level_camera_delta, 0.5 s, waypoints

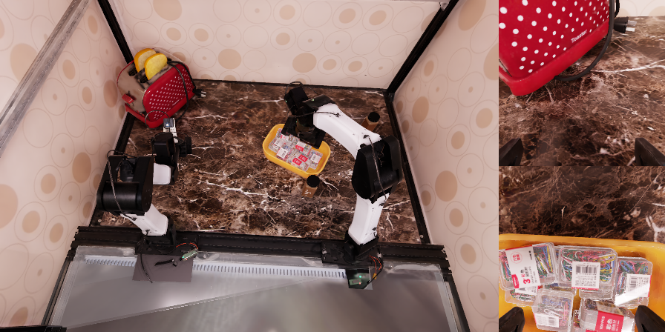R 208 807 557, 12 95 28, 89 2 -45, 89. L -267 848 580, -12 44 89, 99 10 9, 89. Camera 917, 2 88 48, 100 -2 0

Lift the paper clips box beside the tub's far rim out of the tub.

R487505493492503501500
